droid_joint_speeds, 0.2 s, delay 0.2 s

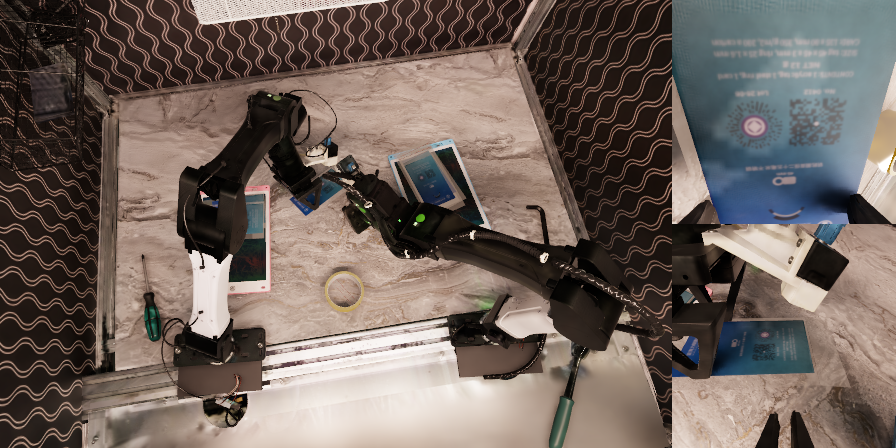R joints 52 87 55 -13 15 12, 290 -7 136, 62 37 -69, 54 -84 3, 9. L joints -23 130 110 -87 24 35, 316 96 77, -42 -26 -87, -71 -51 49, 75. Camera -25 36 918, 31 -1 -95, -7 -100 -2

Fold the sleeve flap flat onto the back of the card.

[-0.29, 0.23, 0.02, 0.45, -0.22, -0.23, 1.00, 0.00, 0.00, 0.00, 0.00, 0.00, 0.00, 0.33]
